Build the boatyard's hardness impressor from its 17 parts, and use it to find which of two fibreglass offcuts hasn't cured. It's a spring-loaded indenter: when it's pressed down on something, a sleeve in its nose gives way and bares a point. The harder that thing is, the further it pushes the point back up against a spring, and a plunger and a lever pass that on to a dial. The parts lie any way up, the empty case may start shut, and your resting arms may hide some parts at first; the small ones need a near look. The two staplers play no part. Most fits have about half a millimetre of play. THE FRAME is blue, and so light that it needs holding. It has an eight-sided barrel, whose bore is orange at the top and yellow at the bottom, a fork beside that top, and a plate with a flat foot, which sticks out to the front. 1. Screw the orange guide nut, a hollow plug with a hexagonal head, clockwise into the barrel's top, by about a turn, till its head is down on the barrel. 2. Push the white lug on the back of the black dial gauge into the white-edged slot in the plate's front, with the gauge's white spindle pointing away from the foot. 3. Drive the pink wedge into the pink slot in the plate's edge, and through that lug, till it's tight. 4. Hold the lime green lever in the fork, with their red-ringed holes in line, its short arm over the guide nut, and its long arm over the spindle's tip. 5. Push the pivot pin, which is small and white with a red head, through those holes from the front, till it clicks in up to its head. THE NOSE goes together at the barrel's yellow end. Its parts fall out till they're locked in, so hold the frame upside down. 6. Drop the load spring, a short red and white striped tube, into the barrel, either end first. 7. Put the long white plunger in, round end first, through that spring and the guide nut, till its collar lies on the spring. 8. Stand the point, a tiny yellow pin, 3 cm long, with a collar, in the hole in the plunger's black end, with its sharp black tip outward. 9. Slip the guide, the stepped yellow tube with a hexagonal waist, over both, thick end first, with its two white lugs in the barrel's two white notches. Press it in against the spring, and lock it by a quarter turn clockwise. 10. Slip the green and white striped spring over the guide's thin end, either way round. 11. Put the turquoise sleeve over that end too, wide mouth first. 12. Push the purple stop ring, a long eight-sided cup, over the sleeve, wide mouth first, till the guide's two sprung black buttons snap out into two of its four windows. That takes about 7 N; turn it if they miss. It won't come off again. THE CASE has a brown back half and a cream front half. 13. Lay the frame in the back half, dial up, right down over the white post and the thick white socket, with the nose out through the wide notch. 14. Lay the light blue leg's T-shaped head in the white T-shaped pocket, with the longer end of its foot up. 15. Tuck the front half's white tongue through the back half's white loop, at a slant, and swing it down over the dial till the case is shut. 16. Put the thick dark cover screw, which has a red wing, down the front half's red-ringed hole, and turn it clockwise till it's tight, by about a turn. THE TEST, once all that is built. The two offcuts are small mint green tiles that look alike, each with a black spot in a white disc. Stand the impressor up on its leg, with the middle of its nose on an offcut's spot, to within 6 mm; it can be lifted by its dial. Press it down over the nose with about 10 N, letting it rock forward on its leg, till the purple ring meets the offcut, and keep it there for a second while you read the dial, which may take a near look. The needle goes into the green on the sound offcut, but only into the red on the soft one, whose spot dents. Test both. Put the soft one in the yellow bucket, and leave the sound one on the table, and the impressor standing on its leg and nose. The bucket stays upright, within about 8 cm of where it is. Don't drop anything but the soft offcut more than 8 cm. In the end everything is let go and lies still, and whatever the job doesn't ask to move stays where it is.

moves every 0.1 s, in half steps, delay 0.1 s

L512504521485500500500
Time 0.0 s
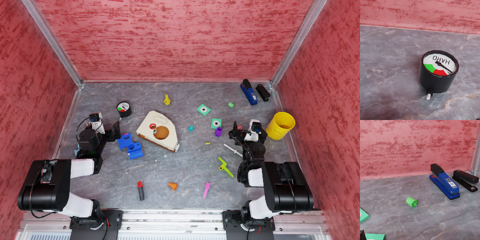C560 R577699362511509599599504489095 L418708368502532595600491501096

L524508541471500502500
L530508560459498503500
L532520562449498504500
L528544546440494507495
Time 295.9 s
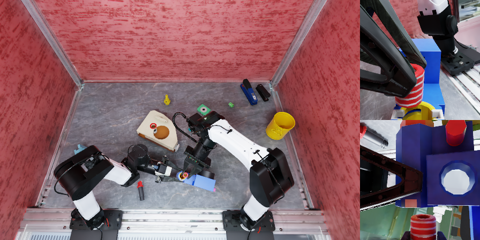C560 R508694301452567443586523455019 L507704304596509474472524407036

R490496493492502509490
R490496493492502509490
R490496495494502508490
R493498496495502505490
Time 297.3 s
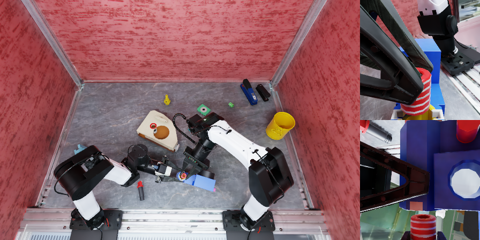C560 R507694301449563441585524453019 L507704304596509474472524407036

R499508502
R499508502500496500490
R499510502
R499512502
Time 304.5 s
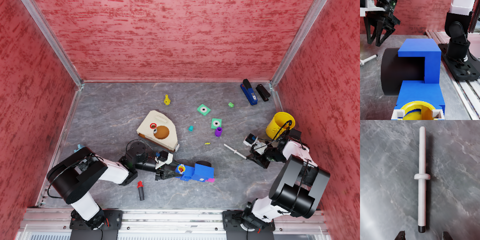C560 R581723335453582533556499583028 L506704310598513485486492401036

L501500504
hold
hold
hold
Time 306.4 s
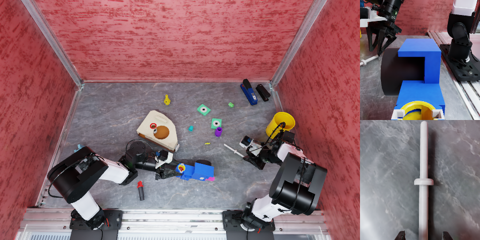C560 R579729336454582534556498583028 L506704311598513486487492401036

R481516514500500506500
R479516514500498506500
R479518512500498506500
R482516509500500506500
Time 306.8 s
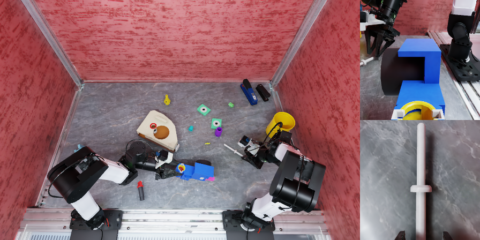C560 R578731337454582534556497582028 L506704311598513486487492401036

R483512507500500506500
R487506506
R487504506500498506500
R487506504498498507500
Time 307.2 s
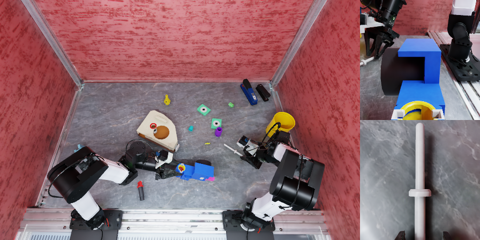C560 R577732338454582535557497582028 L506704311598513486487492401036

R486506502498498507500
R488504503
R493498504
R497498503
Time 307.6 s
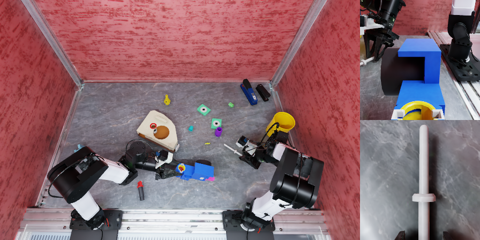C560 R576733338452581534557499582028 L506704311598513486487492401036

hold
hold
hold
R501498502499500498473
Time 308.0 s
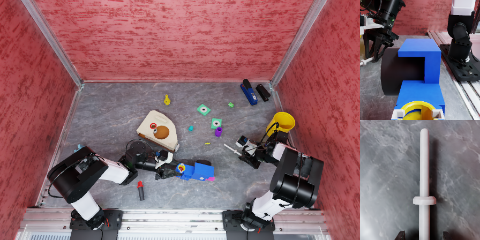C560 R575733338451580534556499583028 L506704311598513486487492401036

R501498502499500498473
R502498501499500498490
R504498501501500498493
R504498501501500498493
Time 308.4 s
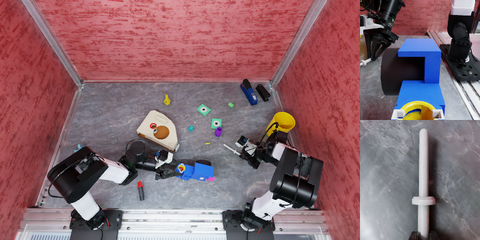C560 R575733338451580534556500583008 L506704311598513486487492401036

R504498501499500498493
R504498501
R504498501
hold
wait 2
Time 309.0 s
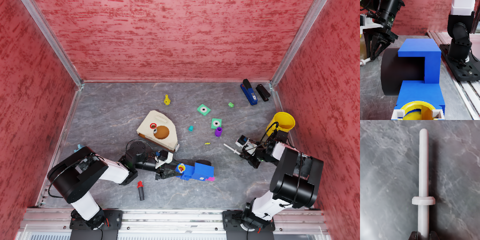C560 R575733338451580534556499583008 L506704311598513486487492401036

hold
hold
hold
hold
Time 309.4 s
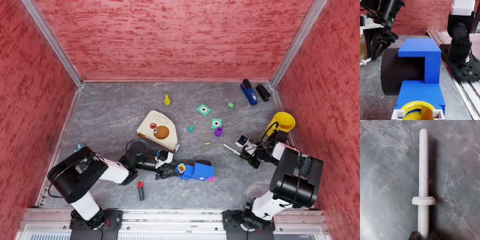C560 R575733338451581533556500583008 L506704311598513486487492401036

R501484502
R500468500
R484436494
R466410489
R435400477499494496493
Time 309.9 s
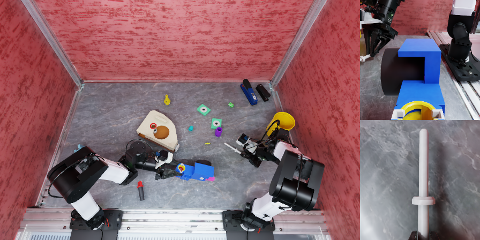C560 R575727338452581534556499583008 L506704311598513486487492401036

R414404468494490493493
R411426465487484485493
R420442469487480477493
R437456476487478470493
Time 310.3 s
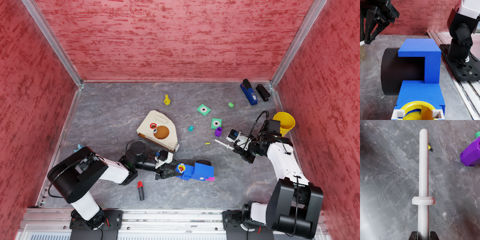C560 R561711336453583531546493589008 L506704311598513486487492401036

R449464481493478467493
R456464484496476464493
R458462483502476462493
R458456483506474463493
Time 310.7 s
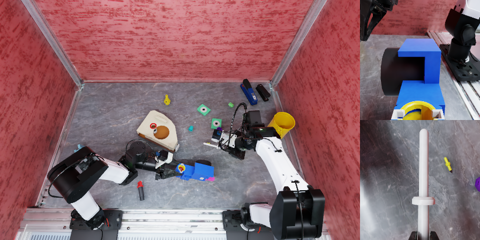C560 R549704334463590521528489595008 L506704311598513486487492401036

R459456480508474462493
R463452479510474464493
R462450477515474465493
R464450475517474464493
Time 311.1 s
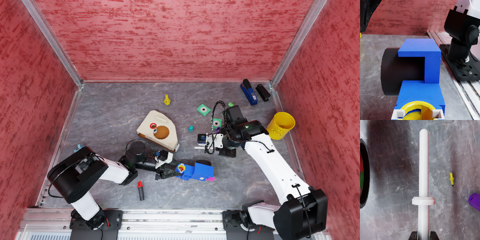C560 R539696330475595520506481598008 L506704311598513486487492401036

R465448473519474465493
R467442472522476467493
R469440471524476468493
R473440470527476470493
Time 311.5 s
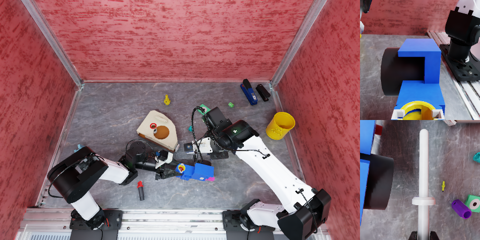C560 R530686325485595526483471594008 L506704311598513486487492401036

R475442470527476471493
R480448473530476473493
R481450476530474473493
R487462485532474472493
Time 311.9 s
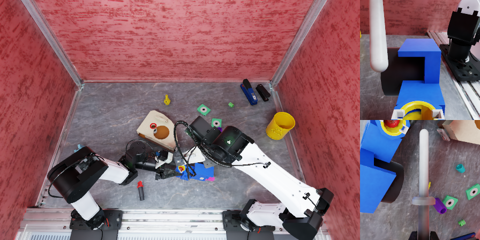C560 R523676318489593536463462585008 L506704311598513486487492401036

R490470493531474470493
R494484502530474468493
R494490508532472468493
R491494513532470468493
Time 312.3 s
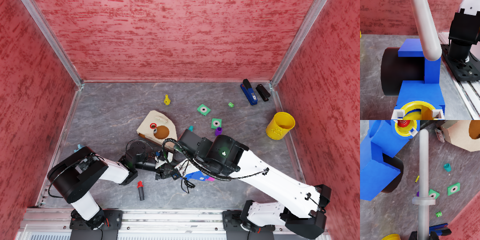C560 R521672314494588547445458572008 L506704311598513486487492401036

R491496511532468468493
R489500512532468466493
R486500510534468465493
R482498511534468467493
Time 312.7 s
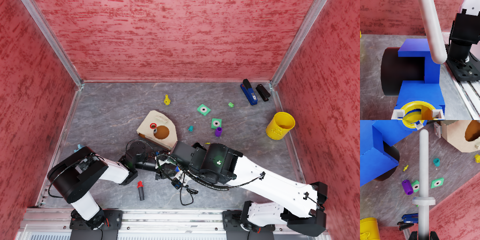C560 R519671313498582557427460555008 L506704311598513486487492401036

R480496510536470467493
R480494510536470467493
R479492508536470467493
R479490506538470466493
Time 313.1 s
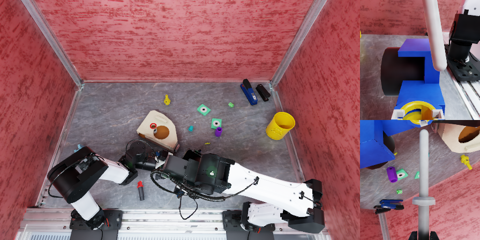C560 R516671312499574567413466536008 L506704311598513486487492401036

R478488504539470468493
R481502505532478474493
R484512509524488483493
R488516510518496491493
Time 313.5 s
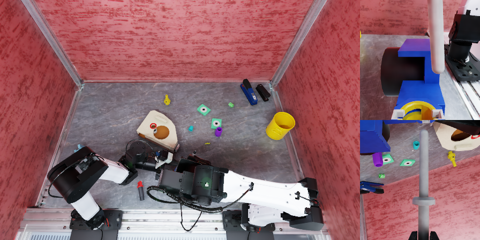C560 R514670311497565576405475518008 L506704311598513486487492401036

R488514510513498494493
R488514508512498497493
R490516507510500497493
R490520507510500497493
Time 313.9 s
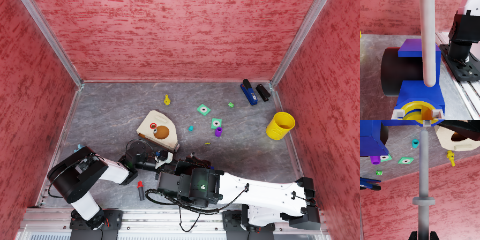C560 R513673311498563578404477516008 L506704311598513486487492401036

R489520505510500497493
R491516505508500500493
R493510506508500500493
R495504505508500500493
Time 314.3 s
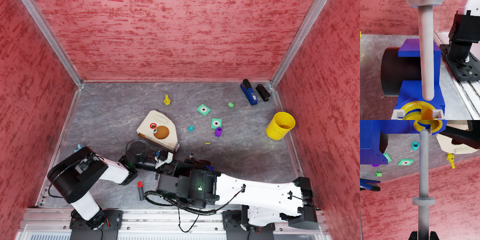C560 R512675311498563578404477516008 L506704311598513486487492401036

R495502505508500500493
R497502505508500500493
R497502505508500500493
R499502504508500498493
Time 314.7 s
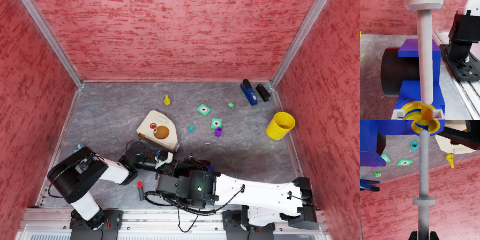C560 R512676311498562579404477515008 L506704311598513486487492401036

R499498504
R499498502
hold
hold
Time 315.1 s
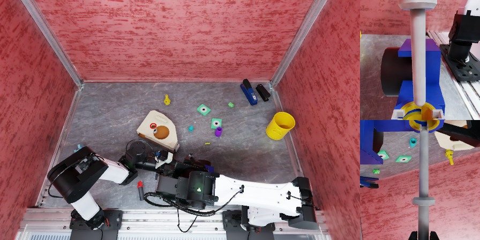C560 R511675312498559580404476515008 L506704311598513486487492401036

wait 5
R498508501
R496514499502500499493
R496512499
R494510500
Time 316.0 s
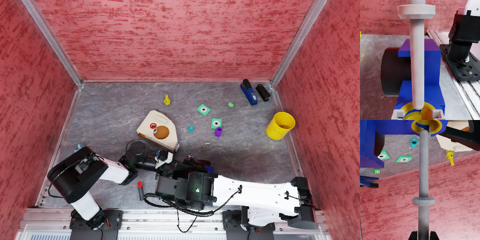C560 R511677312498559581404478514008 L506704311598513486487492401036

R494508502
R496508501
R494510502
R494512500
